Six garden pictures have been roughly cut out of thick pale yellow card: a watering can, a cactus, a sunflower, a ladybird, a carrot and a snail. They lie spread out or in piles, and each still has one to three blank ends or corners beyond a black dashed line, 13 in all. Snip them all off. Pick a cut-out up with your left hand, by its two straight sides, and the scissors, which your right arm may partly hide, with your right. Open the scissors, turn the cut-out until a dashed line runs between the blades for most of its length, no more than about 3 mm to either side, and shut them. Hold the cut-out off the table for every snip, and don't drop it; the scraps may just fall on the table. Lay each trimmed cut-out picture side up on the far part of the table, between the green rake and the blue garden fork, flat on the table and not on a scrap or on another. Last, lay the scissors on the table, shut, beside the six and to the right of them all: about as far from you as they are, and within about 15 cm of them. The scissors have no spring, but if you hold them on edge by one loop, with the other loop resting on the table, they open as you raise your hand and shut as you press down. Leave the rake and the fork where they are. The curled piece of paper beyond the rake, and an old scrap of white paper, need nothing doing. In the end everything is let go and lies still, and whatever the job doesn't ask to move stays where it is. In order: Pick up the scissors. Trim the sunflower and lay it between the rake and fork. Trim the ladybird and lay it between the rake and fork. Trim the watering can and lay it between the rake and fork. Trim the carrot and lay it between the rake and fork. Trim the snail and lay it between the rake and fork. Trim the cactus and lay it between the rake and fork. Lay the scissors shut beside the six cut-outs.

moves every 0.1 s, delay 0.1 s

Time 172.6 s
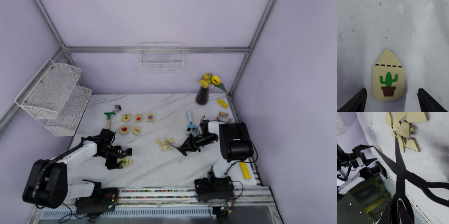C551 R517705348414545476549586484008 L435720332536593500510496401072

L502495506
L501497504
hold
hold
hold
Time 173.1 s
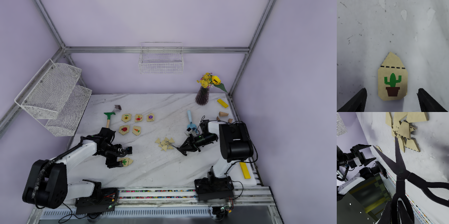C551 R517705348414545476549586484008 L435719334538593502510498401072

L498507500
L498511500
L497515499
L497517497499501500500
L498516497
L499515498
L500514498
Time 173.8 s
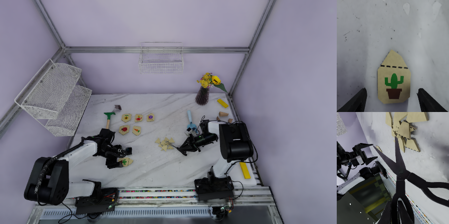C551 R517705348414545476549586484008 L434722334538593502510498401072

L500514497
L500513497
L500511497
L499509497
L499507496
